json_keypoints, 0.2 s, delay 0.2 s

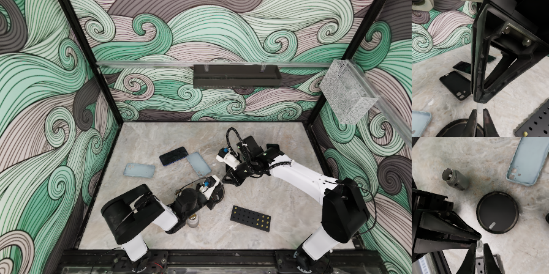R 270 -18 154, 3 62 -78, 76 -52 -38, 10. L 257 3 128, 64 -75 -17, -76 -65 -2, 9. Camera -135 62 908, 64 0 -77, 0 -100 0
{"right": {"points": [266.1, -92.1, 247.5, 258.9, -9.8, 159.2, 281.5, -25.4, 147.9]}, "left": {"points": [179.8, 92.8, 148.6, 245.4, -6.7, 128.2, 267.7, 12.2, 128.7]}}

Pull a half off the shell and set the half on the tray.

{"right": {"points": [271.6, -99.2, 268.8, 265.8, -16.9, 180.6, 286.8, -31.2, 170.1]}, "left": {"points": [179.7, 93.0, 142.5, 245.4, -5.0, 116.8, 265.9, 12.3, 117.2]}}
